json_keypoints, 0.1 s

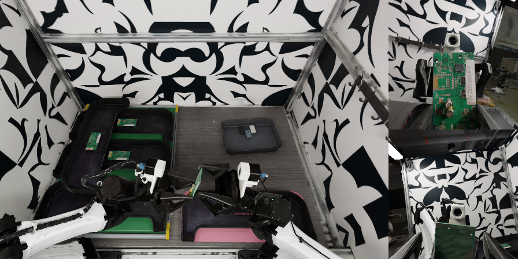R 127 -69 404, 13 86 50, 99 -7 -15, 73. L 122 -39 358, -9 -95 29, -96 16 24, 46. Camera -104 -43 911, 61 -1 -79, -1 -100 1
{"right": {"points": [110.5, -172.1, 343.9, 80.8, -66.1, 410.5, 172.6, -72.6, 396.8]}, "left": {"points": [132.4, 75.6, 323.6, 90.2, -33.5, 366.2, 153.8, -44.0, 350.5]}}

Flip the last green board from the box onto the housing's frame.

{"right": {"points": [110.6, -172.8, 342.8, 80.6, -66.8, 409.8, 173.4, -73.3, 395.3]}, "left": {"points": [132.4, 75.6, 323.5, 93.7, -34.1, 365.2, 150.5, -43.5, 351.2]}}
